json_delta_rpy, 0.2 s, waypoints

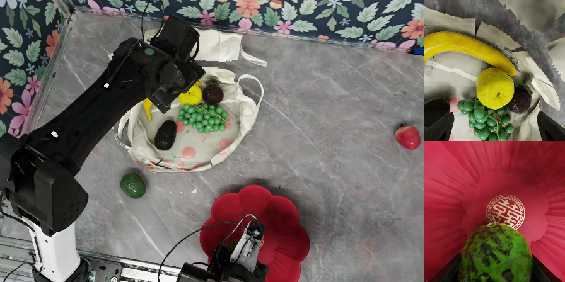R 99 -68 48, 33 -11 -94, -26 -96 2, 72. L 476 139 110, 32 -3 -95, 74 -61 27, 92. Camera 166 1 732, 28 6 -96, 16 -99 -1

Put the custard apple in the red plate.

{"right": {"position": {"x": -3.6, "y": 1.6, "z": 2.0}, "rotation": {"roll": 0.9, "pitch": 0.4, "yaw": -0.5}, "grip": 0.96}, "left": {"position": {"x": -0.8, "y": 0.4, "z": 1.6}, "rotation": {"roll": -0.3, "pitch": 0.3, "yaw": 0.1}}}
